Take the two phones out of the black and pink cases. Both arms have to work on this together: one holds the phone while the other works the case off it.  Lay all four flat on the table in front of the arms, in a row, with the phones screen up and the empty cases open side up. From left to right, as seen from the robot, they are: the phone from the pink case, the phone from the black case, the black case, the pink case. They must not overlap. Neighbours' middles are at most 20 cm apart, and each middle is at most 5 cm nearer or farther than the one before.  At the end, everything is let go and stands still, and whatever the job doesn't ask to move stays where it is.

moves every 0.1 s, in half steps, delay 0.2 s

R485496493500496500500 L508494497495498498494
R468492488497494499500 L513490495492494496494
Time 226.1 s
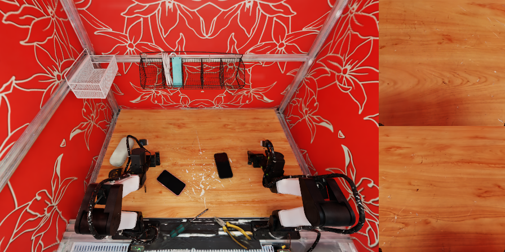C550 R591698374497543590600499503093 L445700374502554584600495500093

R445486477497488497500 L523478494485490494500
R428482468495486498500 L531462498485486493500
R423486461491486499500 L531456498482482491500
R426500458489488498500 L526470491478478491500
R429508459486488496500 L524488483471476491500
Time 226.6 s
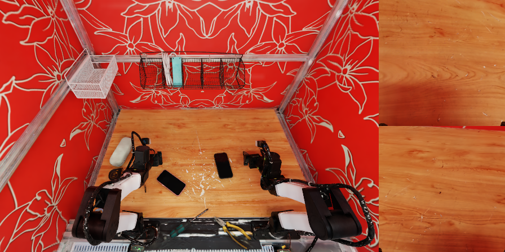C550 R581694372490542590599498512093 L450698373503560580600492503088

R429510459485488494500 L522494478470476491500
R452506472490494495500 L512498481475480494500
R452498476492496496500 L515504482475480496500
R444492479495494498500 L517510481473478495500
R424486475497490499500 L528506482473478495500
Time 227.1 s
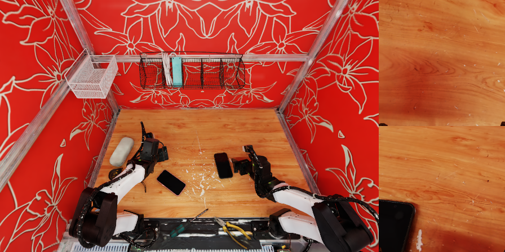C550 R566695364480549585597497525093 L456693371500570572598487513088

R444484484500494500500 L519500487479482495500
R446486485500494500500 L516500486479480495500
R444490484497494499500 L518502483477480495500
R424492475495488498500 L526500483473480495500
R442492484497492499500 L520498485480482496500
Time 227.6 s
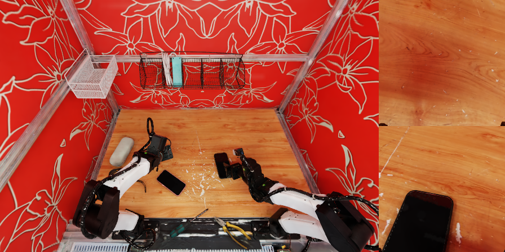C550 R553695358472551581594496534093 L462694369498579561596484524088

R444494484497494497500 L518500483478482497500
R440496480495494498500 L519502481475480496500
R421494474495490498500 L527502480471480495500
R439490483497494499500 L521500482477484495500
R443492482497494499500 L522502478475484496500
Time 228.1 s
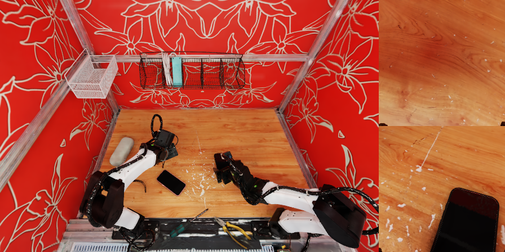C550 R538696352465555576590496544093 L467693368497587550592483535088

R438496479497492497500 L525504474473484495500
R421496474495488498500 L534502476470482493500
R438494481497492497500 L526502478475486494500
R440494480497492499500 L525502474475484494500
R437496477497490497500 L524504473470484493500
